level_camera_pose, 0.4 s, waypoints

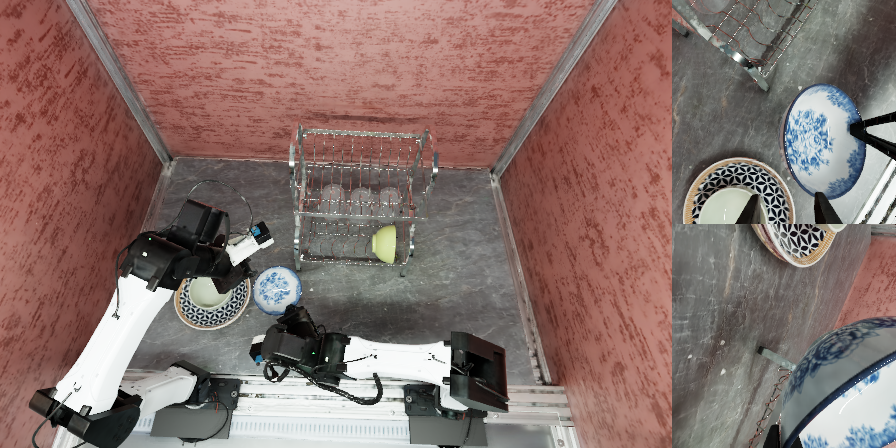R -84 838 256, -34 58 74, -38 -80 45, 4. L -169 710 309, 41 86 29, 53 3 -85, 29. Camera 991, 2 86 51, 100 -3 0
R479709314466558574462420545004 L458677327541586529553503415029

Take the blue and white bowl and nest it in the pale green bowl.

R483710316476555580454421540000 L458679330541586531554505416030
